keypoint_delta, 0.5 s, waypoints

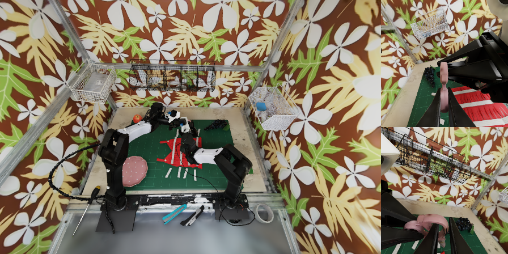R 15 642 517, 15 -4 99, 94 -32 -16, 20. L -24 664 524, 98 18 -3, -7 21 -97, 9. Camera 880, 2 80 60, 100 -2 0

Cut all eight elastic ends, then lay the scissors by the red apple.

R505506462506498500497502500 L498501502502497514500501496
